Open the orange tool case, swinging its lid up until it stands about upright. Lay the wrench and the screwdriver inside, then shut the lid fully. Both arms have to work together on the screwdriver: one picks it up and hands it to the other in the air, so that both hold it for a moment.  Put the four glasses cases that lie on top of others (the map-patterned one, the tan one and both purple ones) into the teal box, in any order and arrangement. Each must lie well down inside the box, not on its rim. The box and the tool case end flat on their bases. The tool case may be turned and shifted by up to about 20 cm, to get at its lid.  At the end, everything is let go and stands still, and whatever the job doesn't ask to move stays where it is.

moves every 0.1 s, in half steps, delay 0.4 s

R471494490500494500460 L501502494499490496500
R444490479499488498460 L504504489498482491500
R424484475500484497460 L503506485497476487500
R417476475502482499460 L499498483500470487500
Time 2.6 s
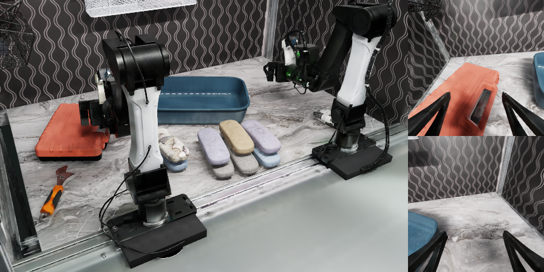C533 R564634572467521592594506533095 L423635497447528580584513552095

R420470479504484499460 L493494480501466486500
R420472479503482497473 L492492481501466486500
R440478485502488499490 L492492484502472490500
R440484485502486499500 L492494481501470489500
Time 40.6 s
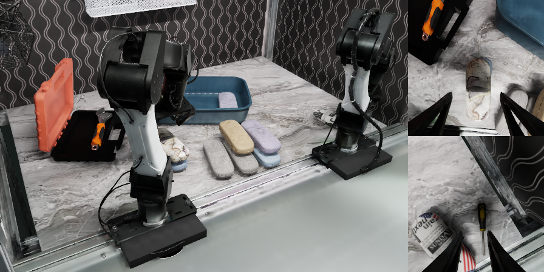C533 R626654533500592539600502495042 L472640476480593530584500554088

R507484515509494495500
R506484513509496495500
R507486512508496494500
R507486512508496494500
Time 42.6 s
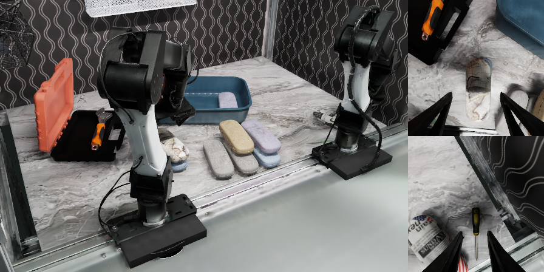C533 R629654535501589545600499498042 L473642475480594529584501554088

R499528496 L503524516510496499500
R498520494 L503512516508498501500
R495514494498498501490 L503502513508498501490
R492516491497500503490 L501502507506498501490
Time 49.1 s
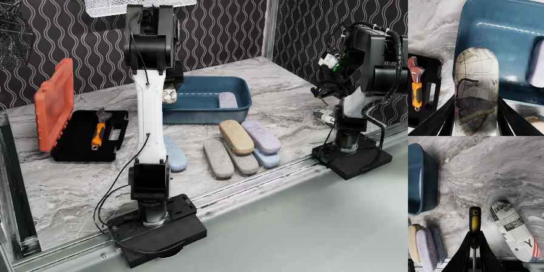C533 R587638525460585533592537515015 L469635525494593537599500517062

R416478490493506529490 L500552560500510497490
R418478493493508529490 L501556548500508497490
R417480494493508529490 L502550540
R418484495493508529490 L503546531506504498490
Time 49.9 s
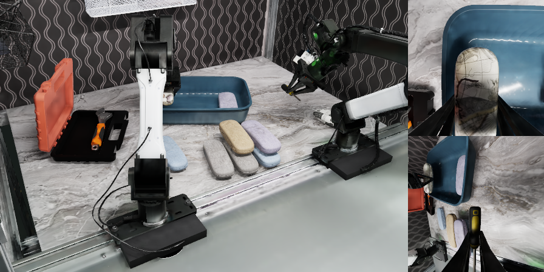C533 R561631516437575520578561517015 L467649541497594535600501507062

R427490488499506527490 L505552503
R422486479499506530490 L504554502
R422484482498508533490 L504552502
R422482479498508533490 L505546503
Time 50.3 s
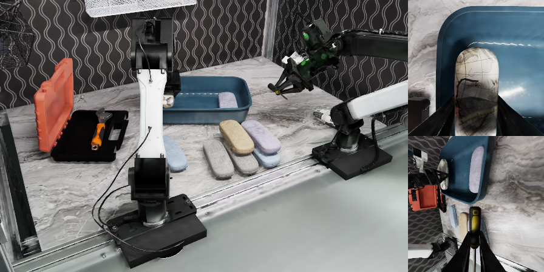C533 R552630513430570517572568515015 L467651544497593538600501507062

R422480479498510535490 L505540503
R420476476498510538490 L504538502
R417472473498510541490 L506536501
R436470489501512536490 L504532499
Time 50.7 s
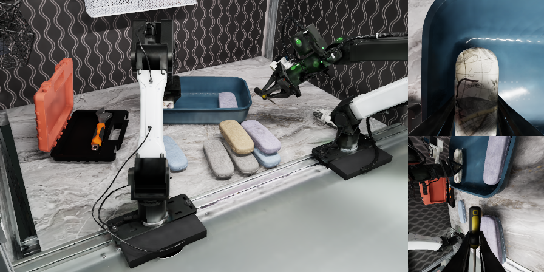C533 R541629506422562510563576516015 L467657544497593537600501507062

R434464490501512538490 L506528498
R430462485501510541490 L505526496
R424464472499506543490 L505524496
R422464469498506541490 L505524496499500498514
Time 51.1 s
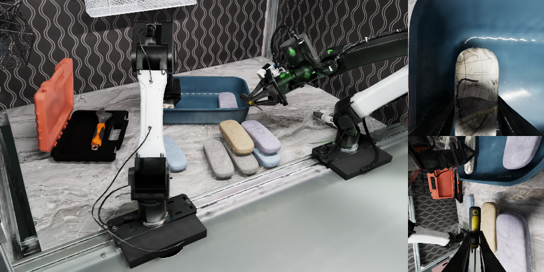C533 R529631496415553503553584514015 L467660544497592538600501507062

R419454471499508543490 L506524495499500498509
R416448471497510544490 L506522495499500498508
R436446486499512540490 L503518495
R432436487500512537490 L502504493
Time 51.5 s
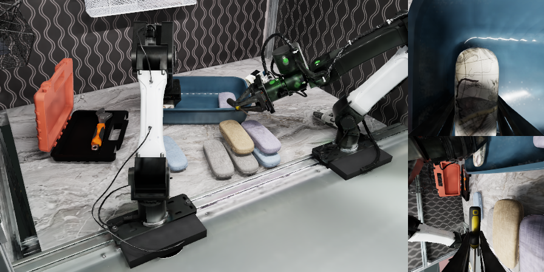C533 R519631490410544500544589512015 L467660545497592538600500507062

R423430483500512534490 L502490493
R418438477502510530490 L502482493
R444452486499510524490 L503452487
R473462505501512520490 L503424485
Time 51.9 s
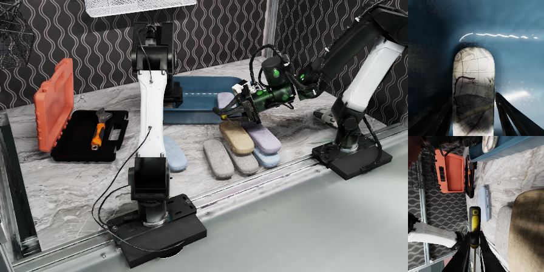C533 R510632484407537499537592511015 L467663544498592538600499506071

R490466513501512517490 L503424485
R493470514502510514490 L502392490
R495474509500510513490 L502368493507500499500
R495476509500508513490 L503366495508500501500
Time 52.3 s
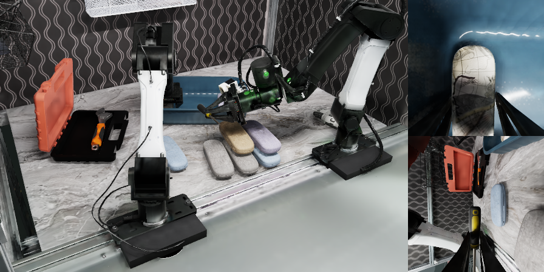C533 R500629479405531498531594512015 L467663543498593537600499506071

R496480508501508510490 L503364479507498496471
R498486504501504507490 L505372459505498493471
R500496503 L506386435501494486484
L507396421499492480500
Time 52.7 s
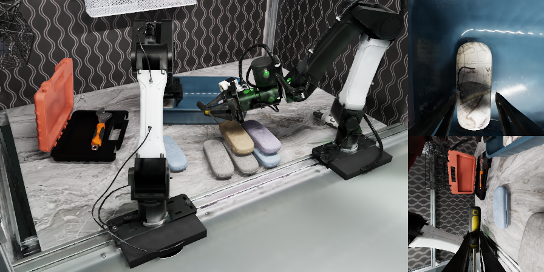C533 R499626480404528501528595511015 L467654542498594535600499506071

R502504499 L504416421499492480500
R503508500 L505428415496490477500
R503508500 L509436411495490475500
R502508499 L511434404495490473500
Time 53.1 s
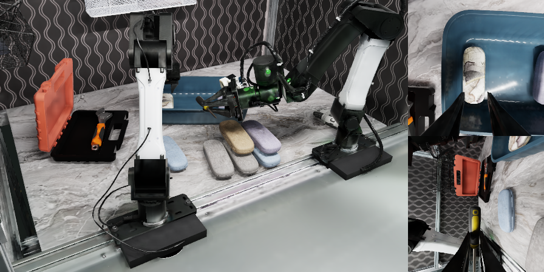C533 R499624481403524503524596511015 L468642538501593536600497507043

R502508499 L512438427498492478500
R502508499 L514434429499492477500
R503506500 L517438423498492476500
R503506500 L517440405495490473500
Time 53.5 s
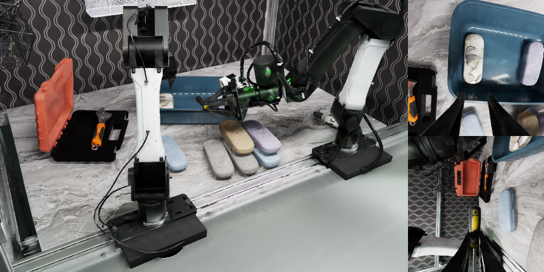C533 R499624481403524503524597511015 L468634524509594534598486513042

R503506500 L514444423498492478500
R502504499 L527444426499492477500
L540450423498492473500
L546456412496490470500
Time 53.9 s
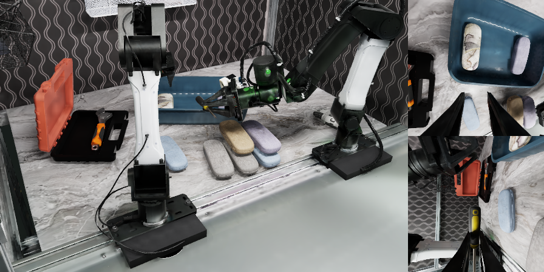C533 R499624481403524503524596511015 L469628516516593533596478517042

L556456411496490467500
L566456416496488467500
L571464423495488465500
L557470440495492473500
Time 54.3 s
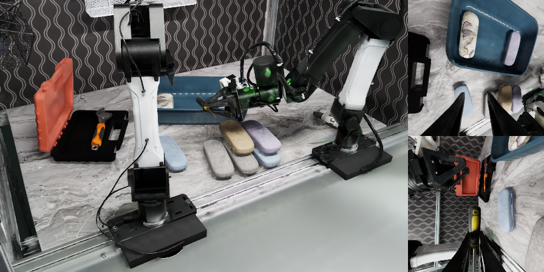C533 R499625481403524503524596511015 L471623506524591533592468521042

L553472448497492474500
L545474454498492478500
L545476454499494480500
L542472463502496483500
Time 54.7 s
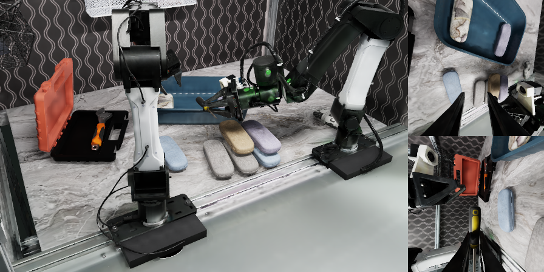C533 R499625481403524503524596511015 L479619495534588533586456527042

L534472472503496485500
L529476476503496487500
L525478477503496487500
L525478477503498487500
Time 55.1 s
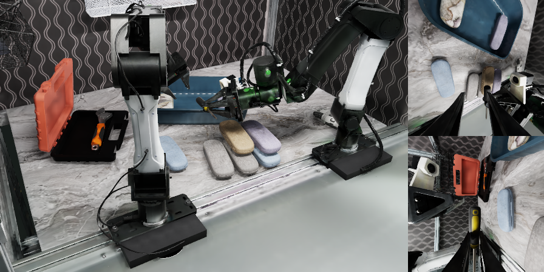C533 R499625481403525503525596511015 L485618489541586532580450532042

L523476478504498489500
L523476478504498489500
L520478481504500492500
L516478484505500493500
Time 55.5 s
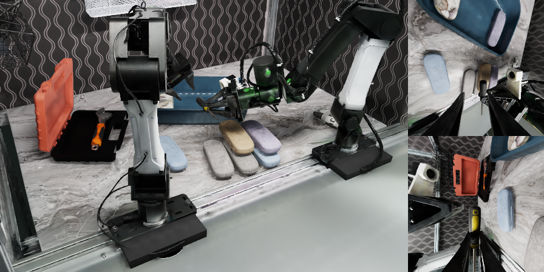C533 R499625481403525503525596511015 L488618486544584532577447535042

L511480488503500495500
L509480489505500496500
L509480489505502496500
L509480489505502496500
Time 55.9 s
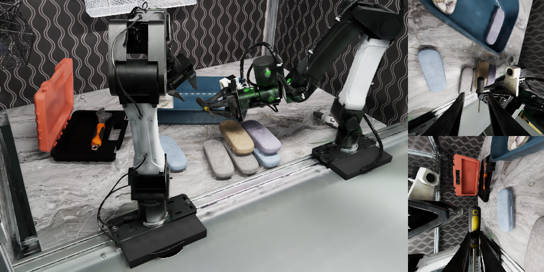C533 R499625481403525503525596511015 L490617485546583532575445536042

L508484491
L506490492
L503496495
L502502496
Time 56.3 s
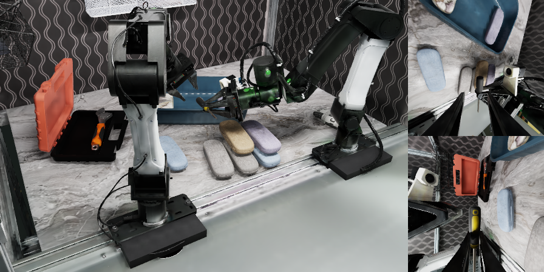C533 R499625481403525503525596511015 L490616485546582533575444535042

L499502496
hold
hold
hold
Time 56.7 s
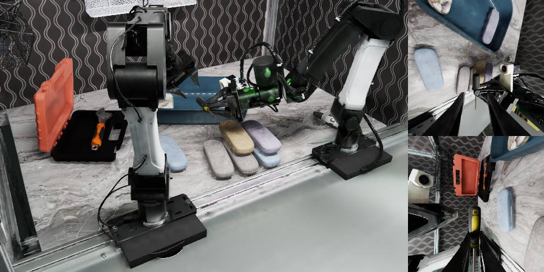C533 R499625481403525503525596511015 L491615484547581534574442534042

hold
hold
L510516512
L519530520
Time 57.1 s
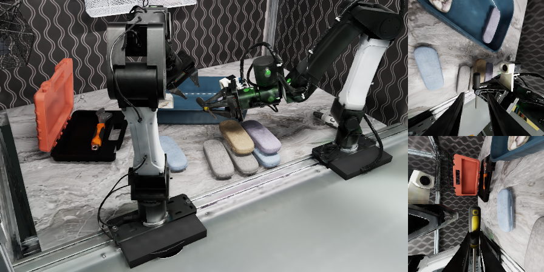C533 R499625481403525503525596511015 L491615484548581533574443535042

L522536523
L517538527
L510532531
L510530531505496503500
L505524527505496503500
L504522523503496503500
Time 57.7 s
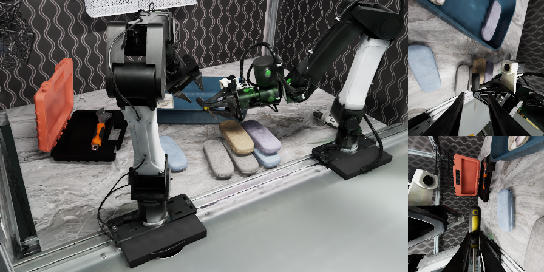C533 R499625481403525503525596511015 L495619484549581531574442534042

L501520523503496503500
L502522522
L505526519
L505526519
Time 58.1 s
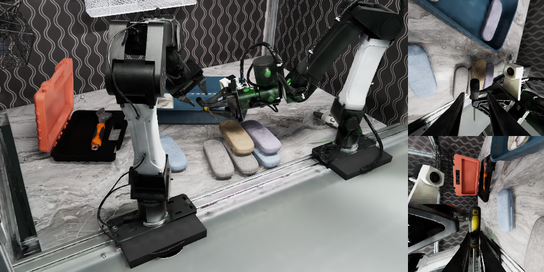C533 R499625481403525503525596511015 L497622486549581532574442534042

L503522519
L498516517
L496512514501496504500
L495510512501496504460
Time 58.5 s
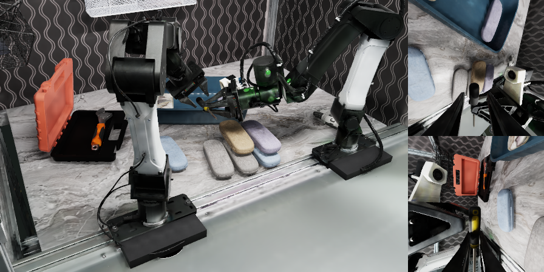C533 R499625481403525503525596511015 L498623487549581532574442534042

L496512511501498504460
L498510510503498503479
L501506510503500500484
L501506510503500500484
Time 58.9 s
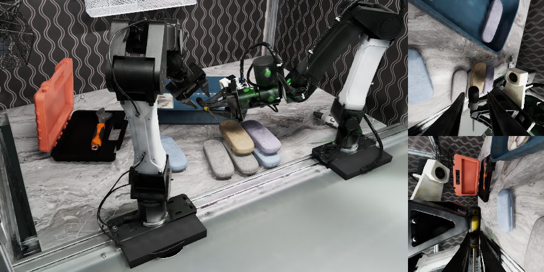C533 R499625481403525503525596511015 L498625488548581533574442534021

L502504509501500502484
R500496497 L501502507
R499494496 L499500506
R498494494 L498498504
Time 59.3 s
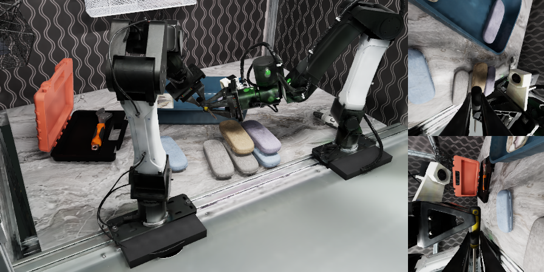C533 R499625481403525504526596511015 L498626488548581533574442534017

R498494494 L498498504
R498492494 L498498504
R498492494
R498492494
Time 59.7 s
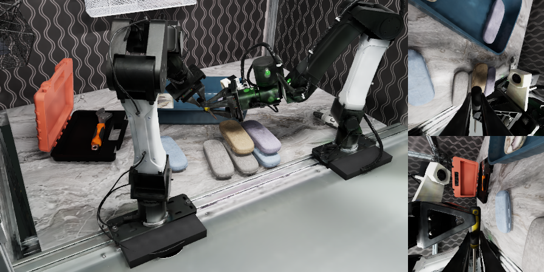C533 R499626482404526505527596511015 L498626489548582533575443534017

R498494494
R498492494
R498492494
R498494494 L500496503
R499492496
R499492496
R499494496
R499494496
R499492496500498503530
R499494496500498503530
R499494498498500501523
R501510517501508494500 L501498492
R504518523501512492500 L501498489
R504520523501512492500 L501498489
R507518520501510492500 L501498489
R508516516499508493500 L501498489
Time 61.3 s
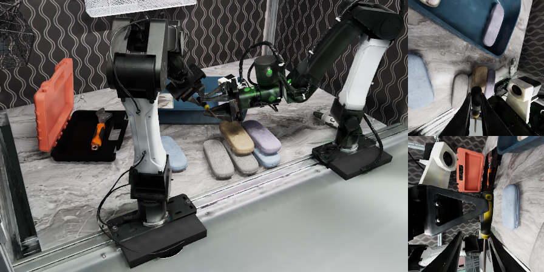C533 R499623478402521498521597511043 L498626491547581534574443535017

R526508509499506493500 L497490487
R545500507499504496500 L491484486
R568502503501504489530 L474476485499504506490
R581516503503502479531 L459472485498506510490
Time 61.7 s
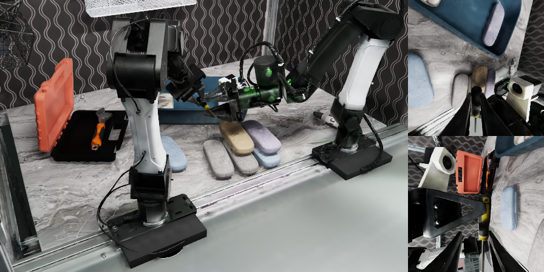C533 R499624479403523501523597511043 L498626490547582534574443535017

R575534500507502465516 L433480485497508521490
R569554495511500454500 L421494483493510529490
R557574494515498443500 L409518482490514537490
R547574494518498438500 L405534483485516544490
